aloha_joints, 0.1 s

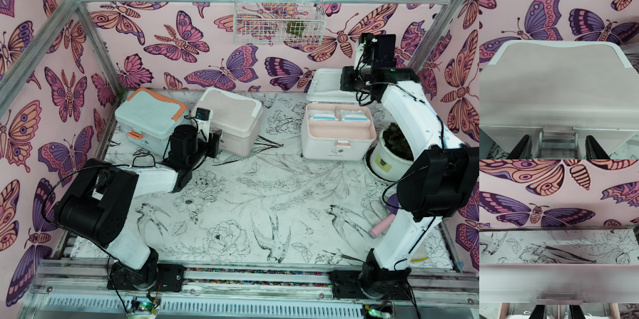R joints 6 105 102 -35 7 4, 525 -268 276, 79 -2 -62, -2 -100 1, 20. L joints -22 90 36 36 -1 0, 414 147 151, 89 -32 -32, -34 -94 1, 44. Camera -161 37 842, 56 3 -83, 4 -100 -1
[-0.376, 1.562, 0.622, 0.621, -0.023, -0.003, 0.45, 0.104, 1.834, 1.779, -0.612, 0.118, 0.067, 0.21]

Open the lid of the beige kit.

[-0.373, 1.545, 0.610, 0.636, -0.014, 0.007, 0.47, 0.104, 1.834, 1.780, -0.613, 0.116, 0.069, 0.21]
